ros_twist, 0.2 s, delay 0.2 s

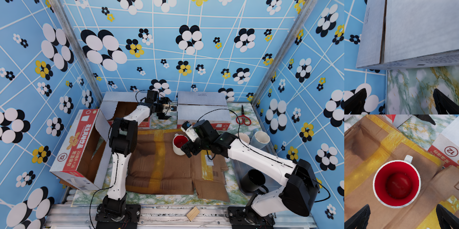R 285 -22 177, 44 44 -78, 70 -71 0, 92. L 572 82 116, 48 -65 -59, -76 3 -65, 92. Camera -124 62 886, 64 1 -76, 2 -100 1

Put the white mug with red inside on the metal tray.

right_twist: {linear: {x: 0.053, y: 0.056, z: -0.105}, angular: {x: -0.02, y: 0.02, z: 0.01}}
right_gripper: {position: 0.093}
left_twist: {linear: {x: 0.000, y: 0.000, z: 0.000}, angular: {x: 0.00, y: 0.00, z: 0.00}}
left_gripper: {position: 0.093}
